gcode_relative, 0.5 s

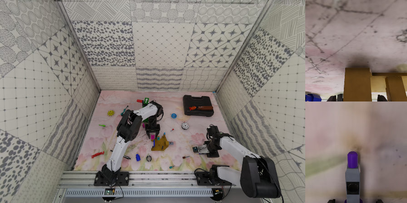R 148 -317 13, -1 -6 -100, 100 1 -1, 37. L 252 61 40, -50 -2 -87, 2 -100 1, 44. Camera -116 76 888, 64 -1 -77, 0 -100 2

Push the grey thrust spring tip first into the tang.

T1 G91 G1 X0.8 Y-0.6 Z-0.2 A-0.1 B-0.2 C-0.4 S0.0
T2 G91 G1 X0.0 Y0.0 Z0.0 A0.0 B0.0 C0.0 S0.0
